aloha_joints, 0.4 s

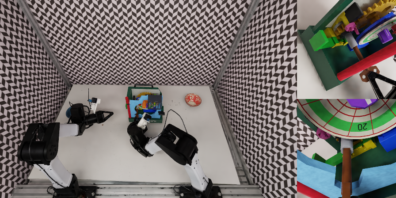R joints 54 121 53 50 45 52, 383 21 84, 97 13 -23, -4 -79 -61, 6. L joints 2 101 42 32 58 -23, 396 174 121, 49 -83 -25, -48 -50 72, 23. Camera -109 -52 870, 64 0 -77, 0 -100 0
[0.030, 1.763, 0.728, 0.559, 1.010, -0.409, 0.25, 0.939, 2.112, 0.930, 0.879, 0.782, 0.903, 0.06]

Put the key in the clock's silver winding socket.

[0.038, 1.730, 0.745, 0.510, 1.028, -0.373, 0.26, 0.911, 2.162, 0.864, 1.122, 0.692, 1.168, 0.00]
